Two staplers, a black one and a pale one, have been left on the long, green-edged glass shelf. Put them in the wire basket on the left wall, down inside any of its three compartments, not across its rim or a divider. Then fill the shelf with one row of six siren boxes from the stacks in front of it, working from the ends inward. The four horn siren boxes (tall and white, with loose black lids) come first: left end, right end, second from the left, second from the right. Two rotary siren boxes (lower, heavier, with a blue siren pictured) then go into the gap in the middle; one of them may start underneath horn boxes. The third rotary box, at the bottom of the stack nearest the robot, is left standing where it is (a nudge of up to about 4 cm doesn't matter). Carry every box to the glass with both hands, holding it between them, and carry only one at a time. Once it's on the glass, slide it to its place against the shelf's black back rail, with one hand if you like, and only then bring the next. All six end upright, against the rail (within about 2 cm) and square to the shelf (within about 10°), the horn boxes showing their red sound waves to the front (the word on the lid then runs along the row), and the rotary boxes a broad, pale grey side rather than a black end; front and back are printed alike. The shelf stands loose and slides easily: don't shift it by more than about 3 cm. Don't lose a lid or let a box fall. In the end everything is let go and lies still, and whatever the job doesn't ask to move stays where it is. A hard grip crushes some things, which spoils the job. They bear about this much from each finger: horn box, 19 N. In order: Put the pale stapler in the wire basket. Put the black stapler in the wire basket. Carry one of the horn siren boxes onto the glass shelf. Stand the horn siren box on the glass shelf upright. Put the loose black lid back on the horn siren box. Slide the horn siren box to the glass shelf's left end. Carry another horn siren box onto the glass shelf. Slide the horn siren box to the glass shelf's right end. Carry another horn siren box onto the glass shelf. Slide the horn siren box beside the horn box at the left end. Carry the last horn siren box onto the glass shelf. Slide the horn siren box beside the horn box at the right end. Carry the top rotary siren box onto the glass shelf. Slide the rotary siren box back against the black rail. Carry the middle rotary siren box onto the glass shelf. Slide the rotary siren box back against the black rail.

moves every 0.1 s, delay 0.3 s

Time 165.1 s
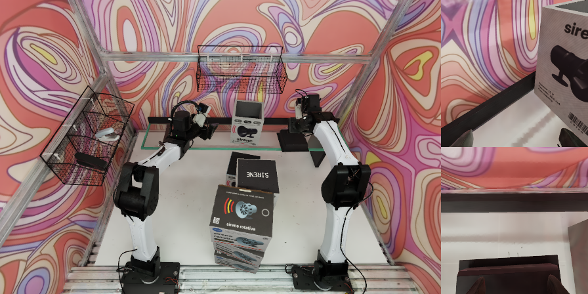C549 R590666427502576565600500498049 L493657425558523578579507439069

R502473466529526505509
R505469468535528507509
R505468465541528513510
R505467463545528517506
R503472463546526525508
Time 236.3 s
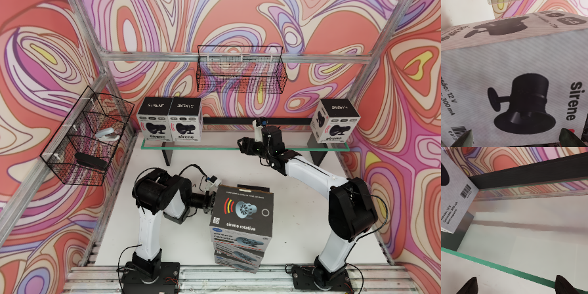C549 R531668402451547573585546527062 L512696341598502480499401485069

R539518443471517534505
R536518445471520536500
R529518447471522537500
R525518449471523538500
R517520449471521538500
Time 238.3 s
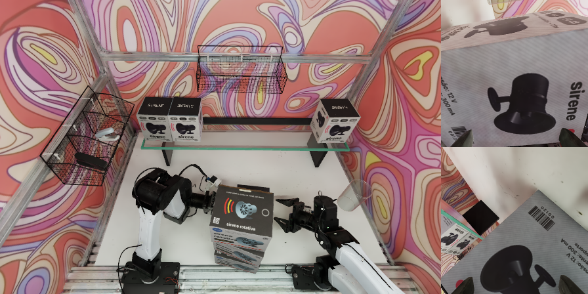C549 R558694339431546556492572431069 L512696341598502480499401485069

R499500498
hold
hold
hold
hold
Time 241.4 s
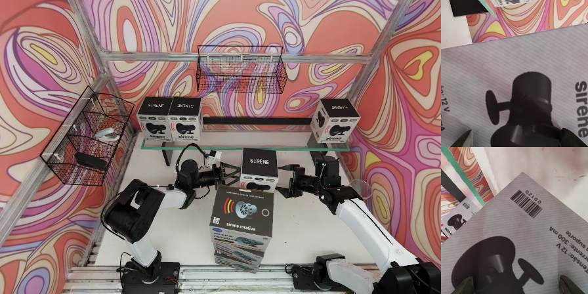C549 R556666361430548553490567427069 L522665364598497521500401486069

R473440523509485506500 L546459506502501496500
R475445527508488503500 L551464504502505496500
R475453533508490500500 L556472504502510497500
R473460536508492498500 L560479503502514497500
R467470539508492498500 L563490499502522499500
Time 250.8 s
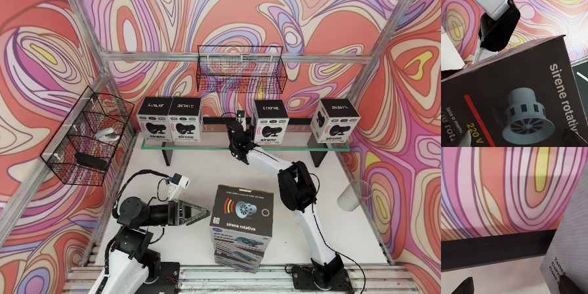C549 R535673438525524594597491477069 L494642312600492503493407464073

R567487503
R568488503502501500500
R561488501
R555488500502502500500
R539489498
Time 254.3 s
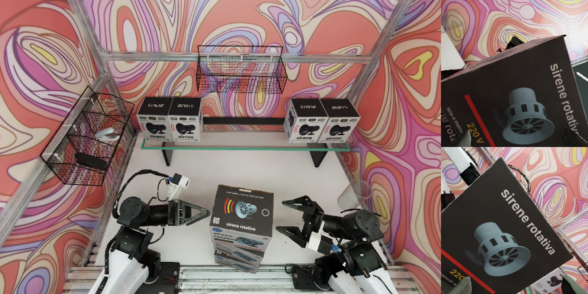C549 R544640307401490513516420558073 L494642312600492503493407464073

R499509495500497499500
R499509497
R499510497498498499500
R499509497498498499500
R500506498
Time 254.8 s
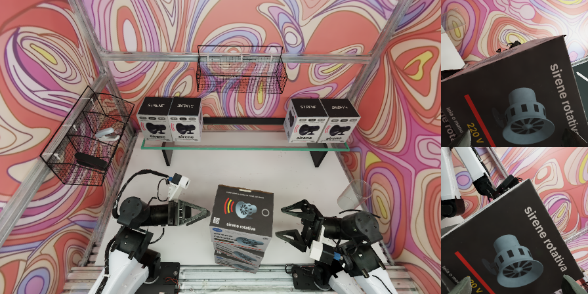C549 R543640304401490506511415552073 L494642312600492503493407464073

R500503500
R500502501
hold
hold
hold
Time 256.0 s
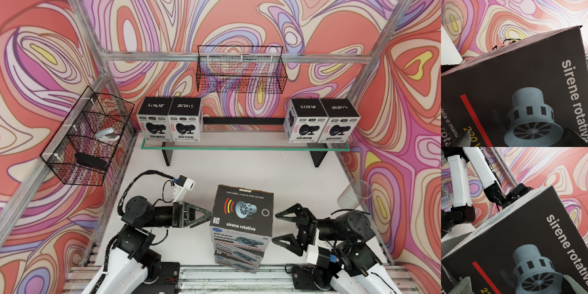C549 R540643301400491499506417555073 L498644310600492501493406466073

R494508517494507497500 L505501489500507502500
R494510520493508496500 L506501486500509502500
R494512523491510496500 L506502484500511502500
R495497521495510498500 L504486484504510499500
R497483518499509501500 L503470483508508496500
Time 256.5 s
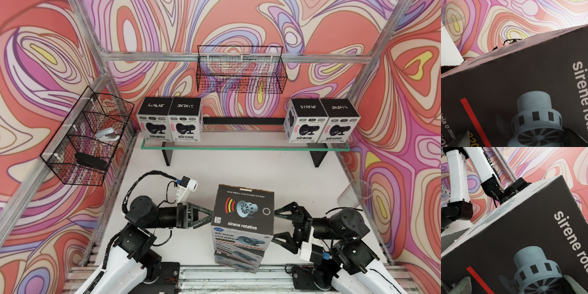C549 R538644303400492502508417555073 L500644310600493502494406467073

R500478516499507500500 L506464485508507496500
R503475513499504499500 L509460487509506495500
R505474516499504498500 L512457490510506493500
R506475519500504498500 L513455492511505491500
R506474529502506497500 L514454502511503489500
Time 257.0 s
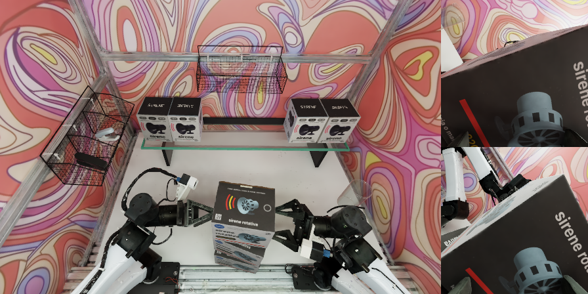C549 R538641305400492504509417556073 L501641311600493503495406467073

R506473537503507495500 L515453509512502488500
R503473546504506495500 L515459516511502489500
R500475549504505494500 L515467517509503491500
R497483533504502496500 L512475501509507494500
R496488515505499498500 L510479483510512496500
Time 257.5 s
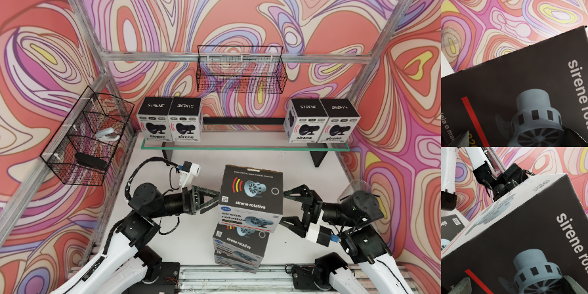C549 R542631313401497511509416554073 L505631320598488514493407465073

R495488498507497500500 L510480468511517497500
R494485492508496501500 L509478463512519497500
R495485492508496501500 L509478463512519497500
R495485492508496501500 L509478462512519497500
R494485492508495501500 L509478462512519497500
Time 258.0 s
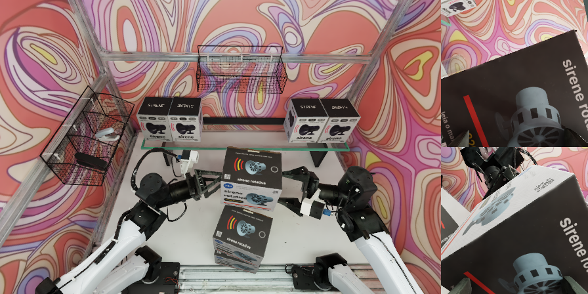C549 R543629326402502518509418556073 L506629332595486526495406466073

R494485492508495501500 L509478463512519497500
R492481504510494500500 L512479473512516496500
R490477515511492498500 L515480484512513496500
R486477528513491496500 L517480495513509495500
R483480534513491495500 L519483500513508496500
R480484535513490495500 L522488500512508497500
R477484533513489495500 L525490498511510499500
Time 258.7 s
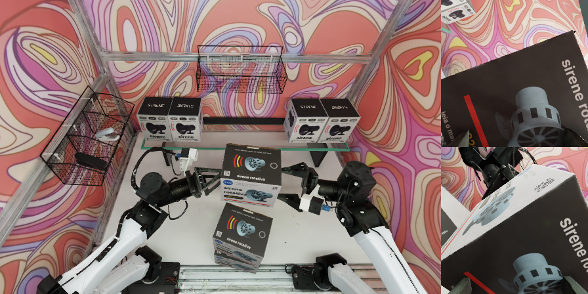C549 R543628330402504518507417555073 L505628336593483531495407464073

R471483528513487496500 L528490496512512500500
R466482524513484497500 L531490495513514500500
R460479517513481499500 L534489492514516500500
R453476512514478500500 L537488491515517500500
R446475507514475502500 L539489491515518501500
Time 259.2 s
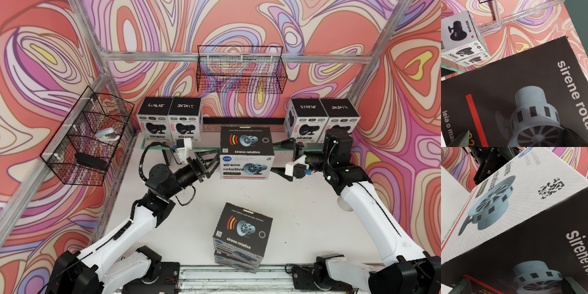C549 R542630355404516523500418557073 L503630356582480554501406465073

R439473501514472503500 L542489491515519501500
R431472495513469505500 L544492491514520502500
R425470488513467507500 L546492490514521502500
R419470481512465509500 L549493490514522502500
R414469475511463511500 L552494490514524502500
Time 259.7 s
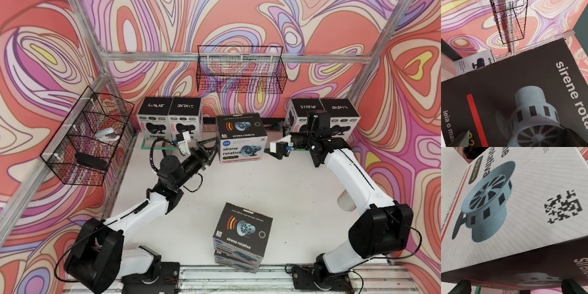C549 R539637380408528528492418557073 L501636375569480569507406466073

R408470471510461512500 L554496490515525502500
R401471466509460514500 L555497490515527502500
R396473459509459515500 L558500485515530503500
R392474452508458516500 L562503482515533504500
R393468442508457517500 L567499470515538505500
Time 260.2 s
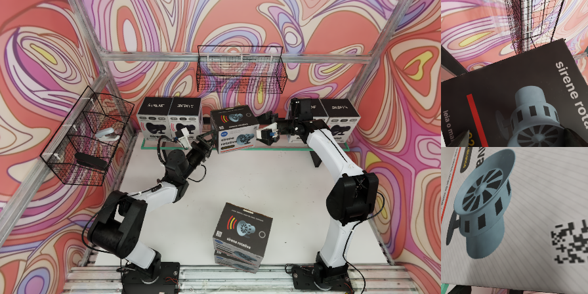C549 R535645403412537531485418555073 L497645392558480579512406468073

R394462432509456519500 L572495460515542505500
R395455423509456520500 L577490449515546506500
R396449419510455521500 L580487444516549506500
R395448417510455521500 L581486444515548506500
R394450416509455521500 L581488444514548507500
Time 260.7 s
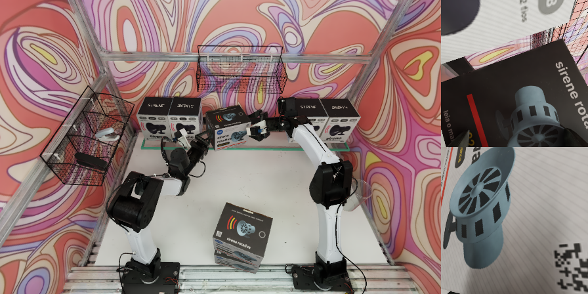C549 R530657417414541532482419555073 L493656404553481583515406469073

R396449413508455520500 L582487441513547507500
R397447412508455520500 L583484440513547507500
R397444410508455520500 L583481438513547506500
R398442409508455521500 L584480438514547506500
R398442409508455521500 L584480438513547506500
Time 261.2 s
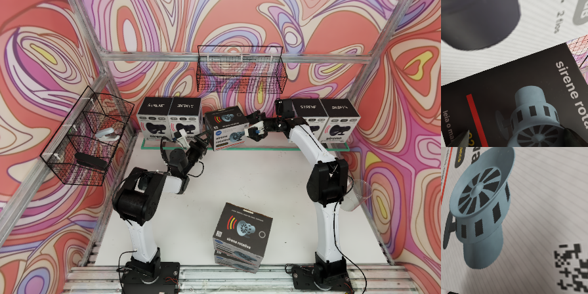C549 R528660420414541532481418554073 L491659406554481582515406468073

R398443409508455520500 L584480438513546506500
R398443408507455520500 L585480438513546506500
R398443408507455520500 L584480438513546506500
R398443408507455520500 L584481438513546506500
R398444408507455520500 L585481438513546506500
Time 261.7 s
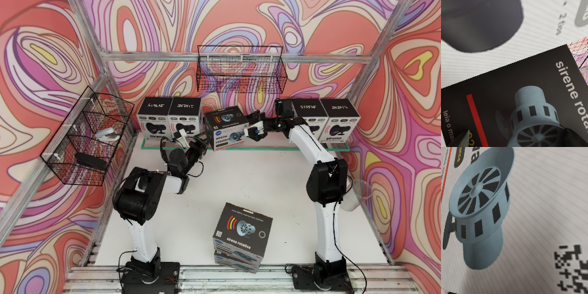C549 R528660420414540532481418554073 L491659406554480582515407468073

R398444408507455520500 L585481438513546506500
R398444408507455520500 L584481438513546506500
R398444408507455521500 L584481438512546506500
R396453406506455520500 L581491436511546507500
R394462403505455520500 L578501435510547507500
R394469404505456520500 L578512434509547507500
R396470403505456519500 L579519432508547506500
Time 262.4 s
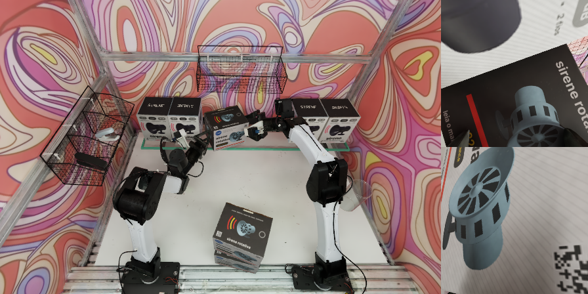C549 R528660420414540532481417553073 L491659406554480581515407467073

R398471404503457518500 L582524434504547506500
R400482404497458516500 L583535437497547507500
R423487427495468512500 L563527456497535505500
R446493451495477509500 L544518474497522504500
R467498468494485506500 L527511485498513502500
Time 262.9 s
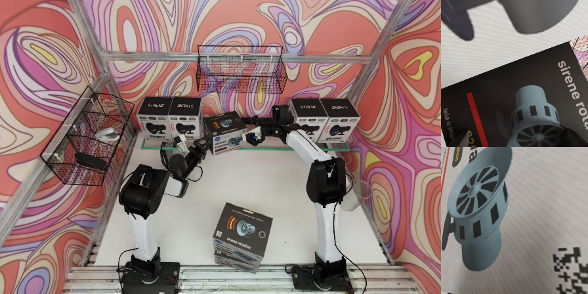C549 R527667420414539533482416552073 L490667405555480581515407467073

R487503486494493503500 L509505496498504500500
R499504492495495502500 L499503497498501499500
R511506499495498501500 L489501497499499499500
R512505500495497501500 L486501496
R512503502496497501500 L485501495499500499500
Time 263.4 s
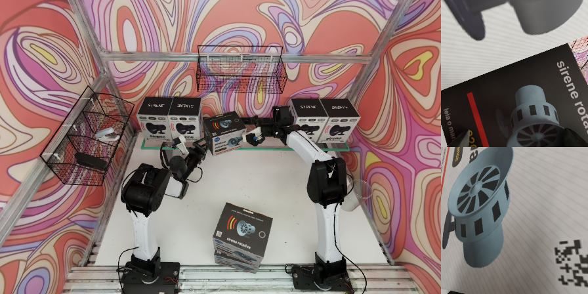C549 R527667420414539533482416551073 L490667405554478581514407466073

R520505491486510495500 L478497480498486503500
R528509478474522489500 L472496464496473507500
R534503455469532483500 L485497453498469522505
R538485440472536480500 L504497452501472535505
R535477427480535478500 L513505468499476545500
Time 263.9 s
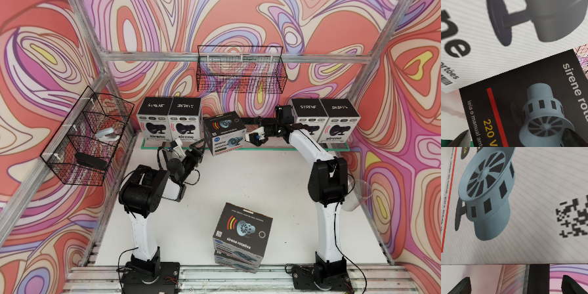C549 R532670419416544532482422559073 L485670402549483586517406472073

R529479422485533477500 L511517483495477552500
R526488421490529476500 L507522497492477556500
R527493422494527476500 L508519503491479557500
R531494424498525478500 L513511503492483556500
R534490426502523480500 L517507502491487555500
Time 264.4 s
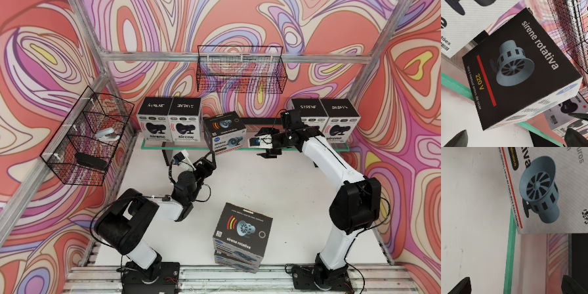C549 R543664393446572544493444583073 L491669385529498596560423481078

R537486429506521483500 L521508505491490551500
R538485431509520486500 L524511509491493547500
R536488431511518493500 L520512510493496538500
R533491430513516499500 L517509509494498529500
R524497430511513511500 L508505505496499518500
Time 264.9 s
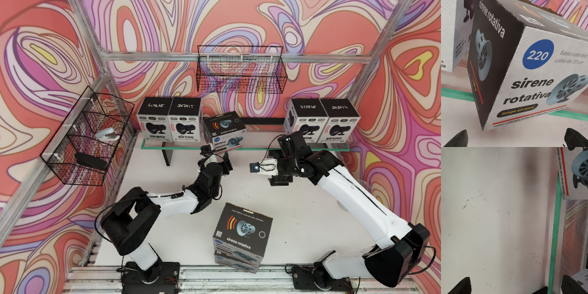C549 R550659360475581553498444583073 L502668387509516598596471496078

R516501430510511521500 L504501502498499511500
R506509437503509531500 L501501500499499506500
R499514444497507537500 L502500500500499503500
R491518454491507539500 L503499500
R481522459487506538500 L503497501
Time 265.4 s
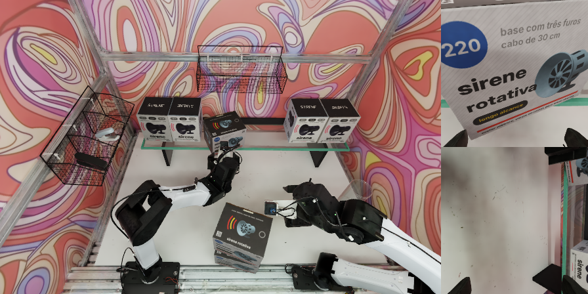C549 R556657326469570565507434575073 L507671390501523597600500499078

R477523464487505533500 L503497501
R474521468487505531500 L502498500
R477514476490505526500
R481509482492505522500
R487497492495506517500
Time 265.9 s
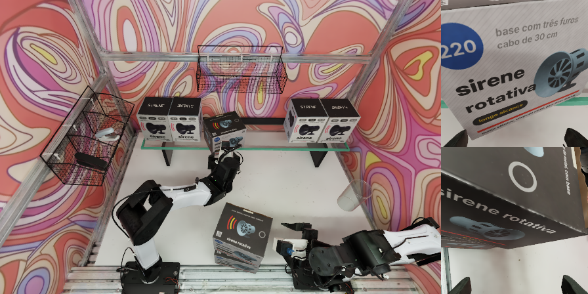C549 R550670303439561551520449584073 L507671390500523597600502500078

R491491499497506513500
R494487503498506510500
R496489503500504508500
R497491503501504506500
R497491503501503506500
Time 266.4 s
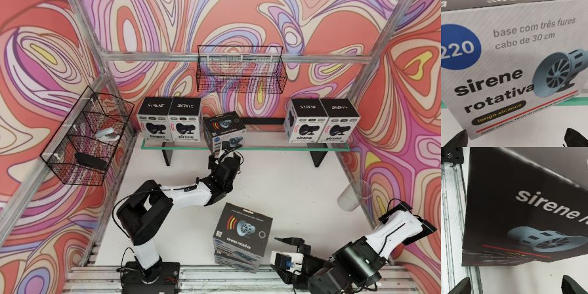C549 R546677296431555546527460588073 L508671390500523597600502500078

R497493503501502504500
R498495502500501503500
R499497501
hold
hold
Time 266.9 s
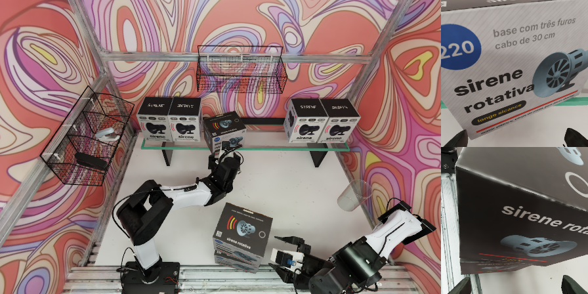C549 R545675296429552548531462587073 L508671390500523597600502500078

hold
hold
L504499510
L508498519
L503497534
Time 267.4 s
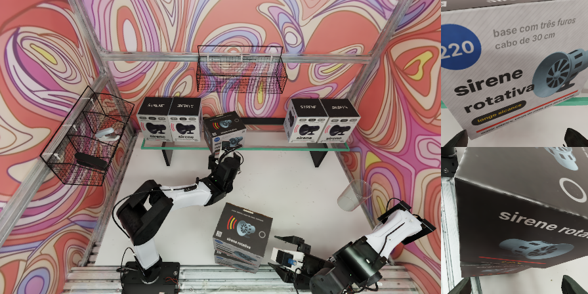C549 R544674296428550548532463587073 L508671390500523597600502500078

L493496544
L483497552
L480497555501501500500
L484497549
L488495542501502499500
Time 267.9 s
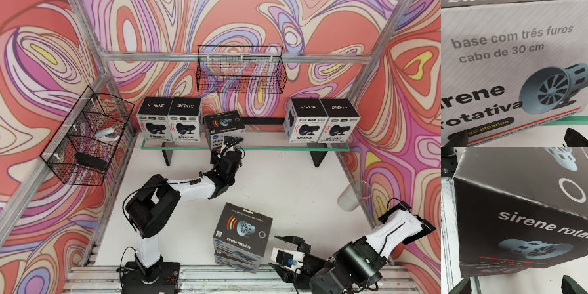C549 R544674296428550548532462587073 L508672400499523597600502501078

L492493530
L494492521
L501494506501503500500
L506495499501505501500
L513497484499514505500
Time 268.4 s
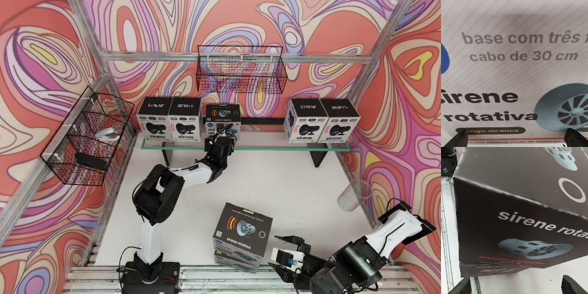C549 R545674296428550548532462587073 L502672416497524597600502503078

L520499469498522510500
L516497453498534516500
L514486443501543518500
L509481435506550519500
L507483431510554520500
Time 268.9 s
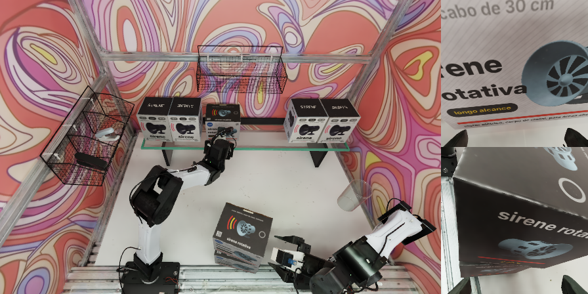C549 R545674296428550548532462587073 L503677411506529595599509491078

L504487428515555520500
L505488424520556518500
L505489417526556516500
L504490413530555513500
L502489412536553510500
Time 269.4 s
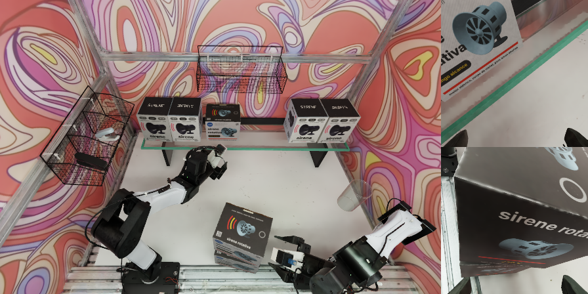C549 R544674296428551548532462587073 L502675386550533580574532441078

L500487412540551507500
L499487415545548505500
L498487416548546503500
L499490418548543500500
L499493418547542499500
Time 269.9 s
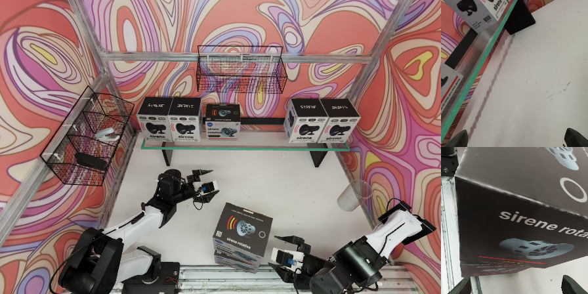C549 R544674296428551548532462587073 L498675356584523549525564427078

L501496423541538497500
L501498429535535495500
L500502443525529495500
L500502454519524496500
L499500469512516497500
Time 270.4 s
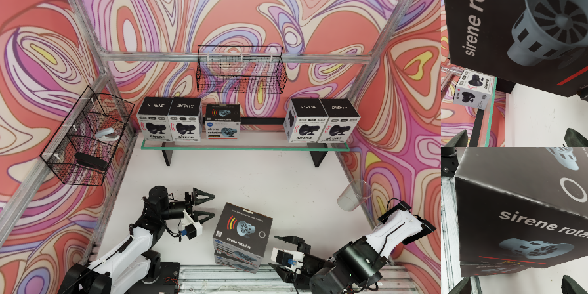C549 R544674296428551548532462587073 L498673329599507512497594466078

L499499479507511498500
L498502486502507499500
L499503489500505499500
L499503491499504500500
L499502492499504500500
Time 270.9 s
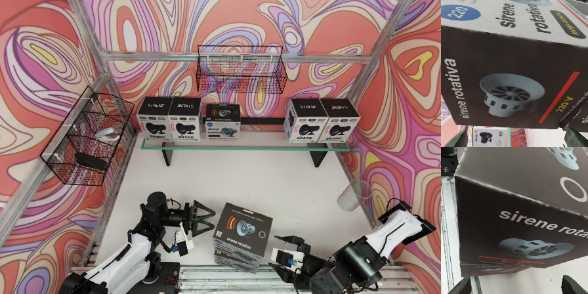C549 R545674296428551548532462587073 L498672318600503493496599488078

L499501494499503500500
L499501496
L499501497
hold
hold
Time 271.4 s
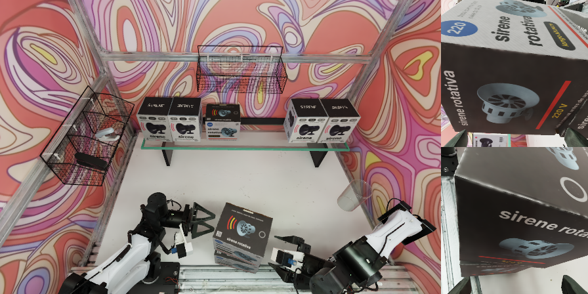C549 R545674296428551548532462587073 L498673316599503490496599488078

hold
hold
hold
hold
hold
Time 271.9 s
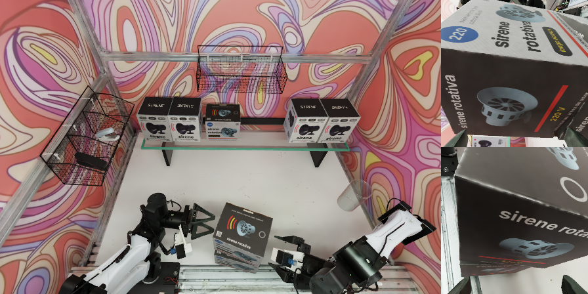C549 R545674296428551548532462587073 L498673315599503489496599488078

R495501503 L506500500
R490501506498500499500 L512501498499501500500
R484499505497499501500 L516500498
R478497499497496503500 L516498501
R477495493498494505500 L511495500501498499500
R479492492498495506500 L507495499501499498500
R477484492497497511500 L504495495501502498500
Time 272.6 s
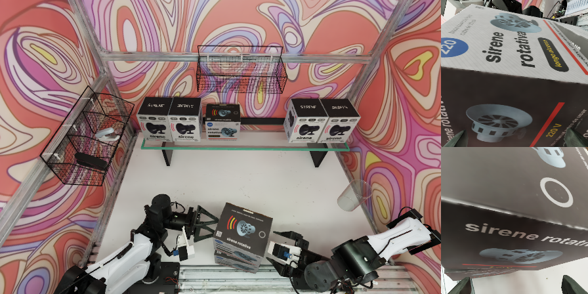C549 R543674300431552551535463586073 L501674313599504484494599486078

R472476492495498517500 L504495491501505498500
R467466491494498523500 L504494487501507498500
R462455490493498528500 L505493484501509498500
R463441491493499530500 L505480485504509497500
R463427492494499533500 L506468487507509495500
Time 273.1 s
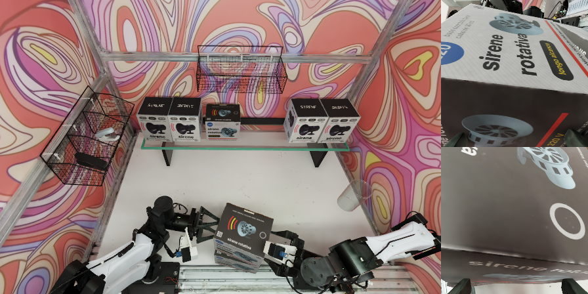C549 R540674300430552549534463587073 L503674312599503485495599486078

R463421494494498533500 L505464488507510495500
R463417496495496533500 L505461490507512495500
R464414499497495535500 L506461493508512494500
R464413500498494536500 L507462494508513494500
R464411501500493537500 L508463495508513494500
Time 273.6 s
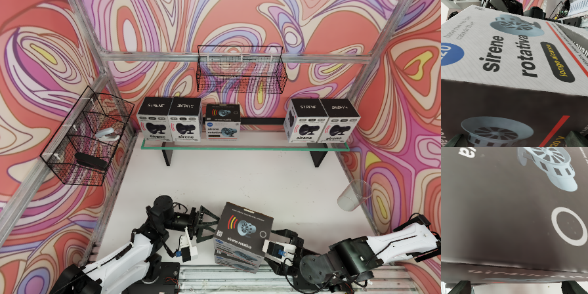C549 R540672301431553549533463587073 L503672312599503485494599486078

R464407502501491538500 L509462496508513494500
R465404505503492540500 L510462496508512494500
R465402508505493541500 L511462496508512494500
R463405503505493541500 L509467491508512494500
R461408498506492541500 L507471486508512494500
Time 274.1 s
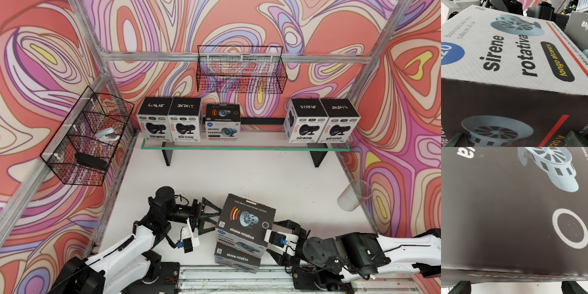C549 R542667306432554549533464587073 L505667318599503485494599485078

R460411495505492541500 L505473482508512494500
R460411495505493541500 L505474482508512494500
R460411495505493541500 L505474482508512494500
R460411495505493541500 L505474482508512494500
R460411495505493541500 L505474482508512494500
